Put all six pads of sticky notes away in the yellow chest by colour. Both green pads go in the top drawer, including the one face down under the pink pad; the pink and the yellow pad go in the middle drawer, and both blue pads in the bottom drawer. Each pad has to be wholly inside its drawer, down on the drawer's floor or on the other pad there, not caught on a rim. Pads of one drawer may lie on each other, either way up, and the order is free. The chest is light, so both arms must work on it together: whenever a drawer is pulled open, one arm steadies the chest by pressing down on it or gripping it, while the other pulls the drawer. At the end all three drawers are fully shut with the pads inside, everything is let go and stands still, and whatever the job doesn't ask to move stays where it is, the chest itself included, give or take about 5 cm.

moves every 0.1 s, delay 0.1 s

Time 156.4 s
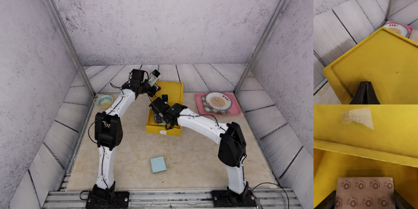C548 R507670383500576565600498503073 L501655425571548552559502419000

L500511499497500501500
L500511499497500501500
L500512499496500501500
R500500500500500500514 L499512500496500501500
R500500500500500500511 L499511499497500501500
R499500500500500500509 L500511499497500501500
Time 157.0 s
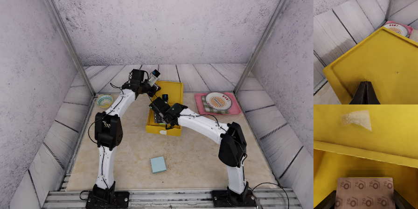C548 R507669383500576565600498503084 L501655425571548552559502419000

L501512499496500501500
R499502500 L500511499496500501500
R499502500 L500511499497500501500
R499502500 L500511499497500501500
R499502500 L500512499496500501500
R497493503500500501500 L500511499497500501500
R494484505502500503500 L500512499496500501500
R494465505502500502500 L500511499496500501500
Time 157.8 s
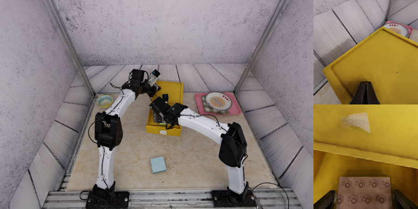C548 R507667384499575566600498503084 L501655425571548552559502419000

R496453503 L500511499497500501500
R500451498499500498500 L500511499497500501500
R505462493495500494500 L500511499497500501500
R509478481499507492500 L500511499497500501500
R511486472504515492500 L500512499496500501500
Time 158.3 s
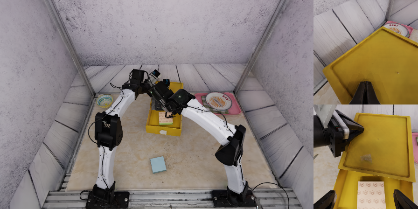C548 R505640385494569572600507502084 L501655425571548552559502419000

R504498449509517494500 L500512499496500501500
R497495434515516498500 L499511500497500501500
R495505427519514501494 L500511499497500501500
R495511428522513503494 L500511499496500501500
R497528445521512503492 L500511499496500501500
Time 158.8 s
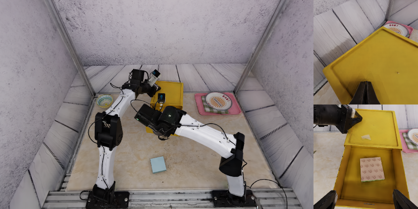C548 R500643356506559581600500492079 L501655425571548552559502419000

R496541459521511502495 L500511499497500501500
R502549480517509498492 L500511499497500501500
R505549494514507496495 L500512499496500501500
R508539514511506496494 L500511499496500501500
R509530527509505496500 L500511499497500501500
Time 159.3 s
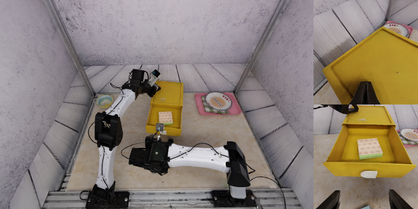C548 R500660343513544589599498486068 L501655425571548552559502419000

R505516542507502498500 L500511499497500501500
R501505555505500499500 L500512499496500501500
R502497564504498499500 L500511499497500501500
R504491568503497500500 L500511499496500501500
R510492570502498500500 L500511499497500501500
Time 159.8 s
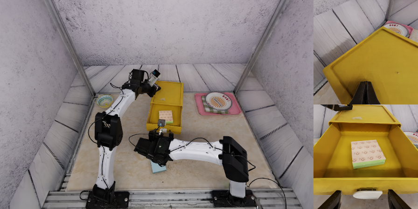C548 R504666361516540590599497483066 L501655425571548552559502419000

R514495572501500499500 L500511499497500501500
R512497568 L500511499497500501500
R509500564 L499511499497500501500
R501504552500497498500 L499512500496500501500
R497506543500497498500 L500512499496500501500
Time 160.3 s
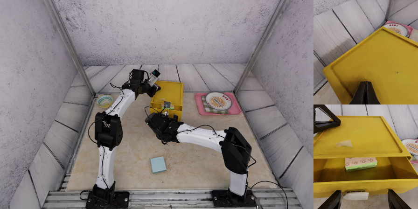C548 R511663386519539590598498480066 L501655425571548552559502419000

R495507530499497498500 L501512499496500501500
R494506522499497499500 L501511499497500501500
R494506515499497499500 L500511499497500501500
R495507512 L499511499496500501500
R496507511 L499511499497500501500
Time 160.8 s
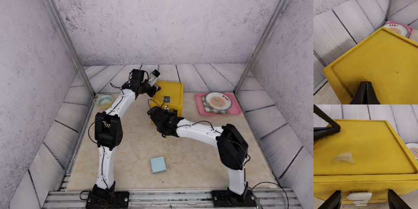C548 R511663391518538591598497482066 L501655425571548552559502419000

R497508510 L500511499497500501500
R497508510 L500512499496500501500
R498508510 L500511499496500501500
R498507509 L500511499497500501500
R500505506 L501511499497500501500
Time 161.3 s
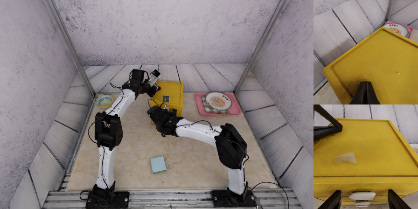C548 R510664392517539591599497483066 L501655425571548552559502419000

R501502505 L500511499497500501500
R502502504 L500511499497500501500
R502501504 L499511500497500501500
R501501498 L499511500497500501500
R500501492 L499511499497500501500
R496499483502501504500 L500511499497500501500
R492497474503501506500 L500511499497500501500
R492510474504502507500 L500511499497500501500
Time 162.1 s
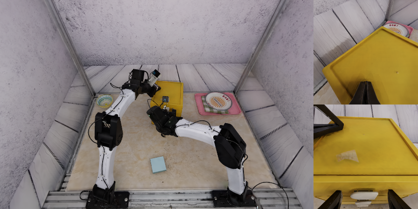C548 R509665392516539591599498483066 L501655425571548552559502419000

R492522476505502507500 L500511499497500501500
R497547477504501504500 L500511499497500501500
R500568478502502501500 L500511499497500501500
R502575478499501497500 L500511499497500501500
R501572478498500495500 L499511500497500501500
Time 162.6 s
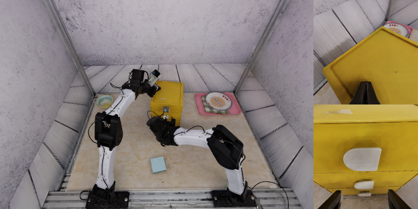C548 R509686386517539590598499482066 L501655425571548552559502419000

R500544482 L499511500497500501500
R497521487 L499511499497500501500
R497504490504501502500 L500511499497500501500
R498500490503501501500 L500511499497500501500
R500501488 L500511499497500501500
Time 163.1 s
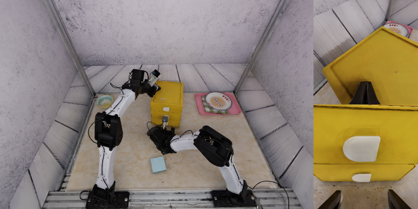C548 R509697385516540590599498483066 L501655425571548552559502419000

R501503487 L500511499497500501500
R501503487 L500511499497500501500
R501503487 L500511499497500501500
R501503489 L500511499497500501500
R503502493 L500511499497500501500
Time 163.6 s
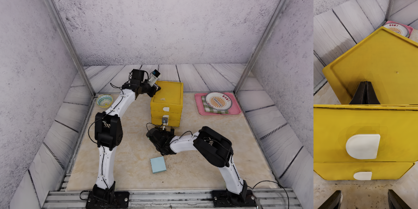C548 R508698382516539591599498483066 L501655425571548552559502419000

R504500497 L499511500497500501500
R504500499 L499511500497500501500
R502499500 L500511499497500501500
L500511499497500501500
R500498500 L500511499497500501500
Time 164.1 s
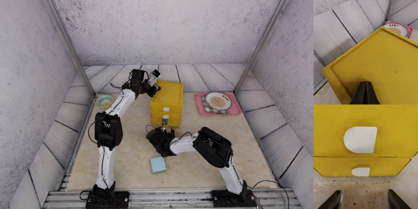C548 R509698381518539590598496482066 L501655425571548552559502419000

R500498500 L500511499497500501500
R499497501 L500511499497500501500
R499497501 L500511499497500501500
R499497501 L499511500497500501500
R499497501 L499511500497500501500
R499497501 L500511499497500501500
R499497501 L500511499497500501500
R499498501 L500511499497500501500
R499497501 L499511500497500501500
R499497501 L500511499497500501500
R499498501 L500511499497500501500
R499498501 L500511499497500501500
R498502510 L500511499497500501500
R497506519501499501500 L500511499497500501500
R496508525 L500511499497500501500
R497513530 L499511500497500501500
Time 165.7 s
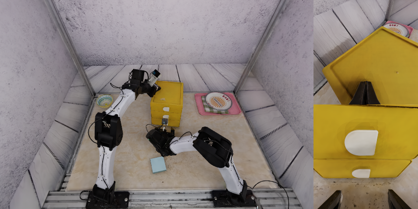C548 R509697384517538591598498482066 L501655425571548552559502419000

R497518526 L499511500497500501500
R496518521498497499500 L500511499497500501500
R495515515498496499500 L500511499497500501500
R495513512498497499500 L500511499497500501500
R495513508498497499500 L500511500497500501500
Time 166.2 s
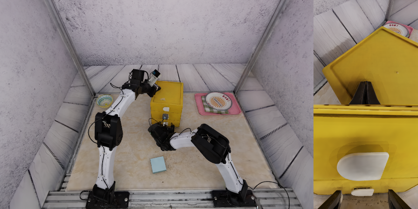C548 R510698391517537591598499482066 L501655425571548552559502419000

R496514506498498499500 L500511499497500501500
R497515504498498499500 L500511499497500501500
R497515504 L499511500497500501500
R497515504 L499511500497500501500
R498515503 L500511499497500501500
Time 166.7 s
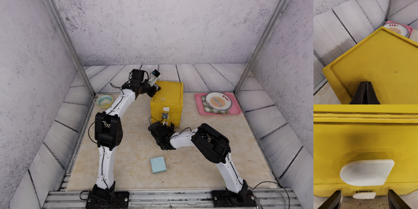C548 R509698392516538591599499483066 L501655425571548552559502419000

R498513503 L500511499497500501500
R499508502 L500511499497500501500
R499502501 L500511499497500501500
R499498501 L500511499497500501500
R499498500 L500511499497500501500
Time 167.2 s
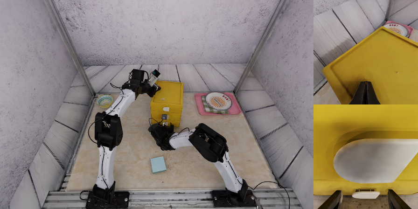C548 R509702393516539591599497484066 L501655425571548552559502419000

L499511500497500501500
L499511500497500501500
R500499500500500500492 L500511499497500501500
R500500500500500500492 L500511499497500501500
R500500500500500500485 L500511499497500501500
R500500500500500500485 L499511500497500501500
R499500500500500500485 L500511499497500501500
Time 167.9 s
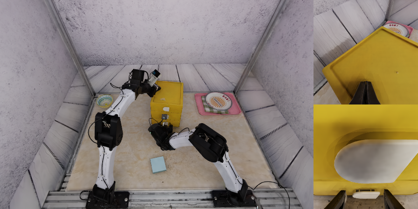C548 R509702393516539591599497484047 L501655425571548552559502419000

R500500500500500500485 L500511499497500501500
R499500494500500500485 L500511499497500501500
R497500487499500500485 L500511500497500501500
R494500469498500501485 L500511499497500501500
R494500453496500501492 L500511499497500501500
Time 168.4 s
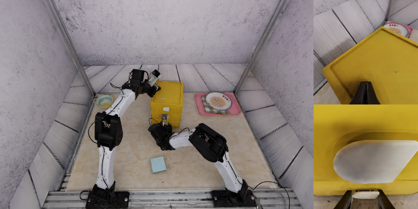C548 R509702392516539591599497484036 L501655425570548552559502419000

R492499434495500501492 L499511500497500501500
R491498424493500501492 L499511500497500501500
R491497421493500501490 L500511500497500501500
R492497421492499501490 L500511499497500501500
R494496428492499501490 L500511500497500501500
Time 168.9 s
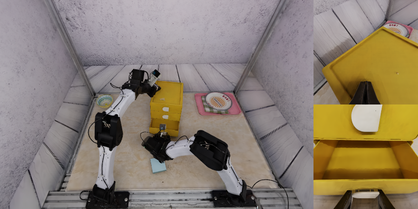C548 R504702369518542589598498482036 L501655425571548552559502419000

R496495435492499501490 L500511500497500501500
R498494451493499500490 L500511500497500501500
R500493463493499500490 L500511500497500501500
R502493475494498499490 L500511500497500501500
R503493483495498499490 L500511500497500501500
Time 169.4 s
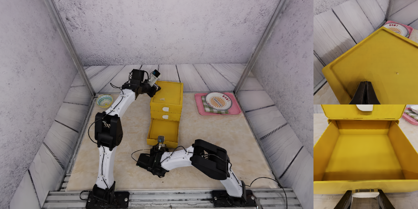C548 R502702353517546587598499482035 L501655425571548552559502419000

R503493488496498499531 L500511500497500501500
R503493489496498499531 L500511500497500501500
R503492490497499499521 L500511500497500501500
R504491492 L500511500497500501500
R504492495 L499511500497500501500
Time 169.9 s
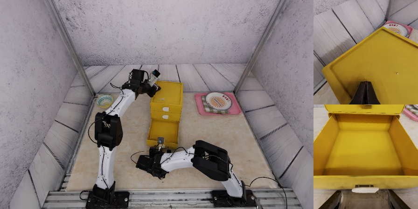C548 R502702350516550585599497483065 L501655425571548552559502419000

R503494498 L499511500497500501500
R502498500 L500511500497500501500
L500511499497500501500
L500511499497500501500
L500511500497500501500
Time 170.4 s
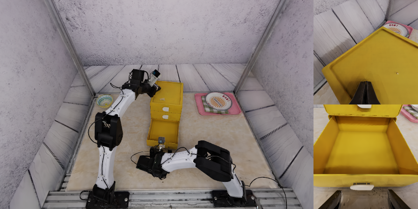C548 R503700350516550585599497483065 L501655425571548552559502419000

L500511500497500501500
R499500495 L500511500497500501500
R498500490 L500511500497500501500
R495497477492493500509 L500511500497500501500
R494494468483488501509 L500511500497500501500
R495489461473482501515 L500511500497500501500
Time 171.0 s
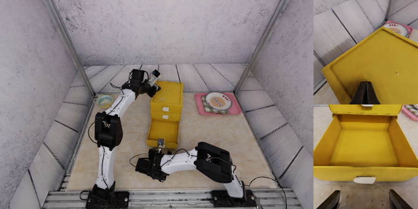C548 R500699344511554583599499487073 L501655425571548552559502419000

R497487458466477500510 L500511500497500501500
R500496458464475496508 L500511500497500501500
R502506457464474493500 L500511500497500501500
R504520467472480492500 L500511500497500501500
R503526477481485493500 L500511500497500501500
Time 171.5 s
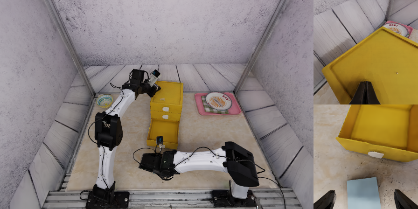C548 R497692330490581558599503512085 L501655425571548552559502419000

R502524488489491496500 L500511500497500501500
R503522495493495498500 L500511500497500501500
R502517499496497499500 L500511500497500501500
R501513501497498499500 L500511500497500501500
R501510502 L500511500497500501500
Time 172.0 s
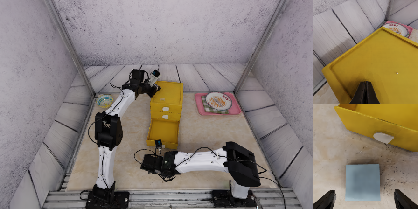C548 R497696327488585551598503518085 L501655425571548552559502419000

R502510502 L500511500497500501500
R502510503 L500511500497500501500
R502510503 L500511500497500501500
R502509502 L500511500497500501500
R502508500 L500511500497500501500
